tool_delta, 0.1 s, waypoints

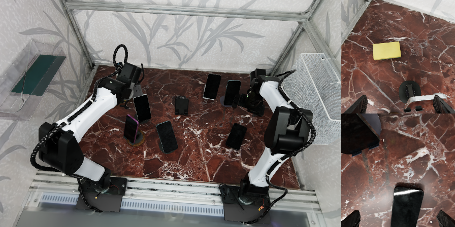R 373 785 531, 1 99 15, 92 5 -39, 90. L -190 673 561, -19 74 65, 95 -2 31, 82. Camera 898, 1 84 55, 100 -1 0

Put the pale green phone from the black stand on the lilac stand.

R471512514496478506501 L500500500500500499499
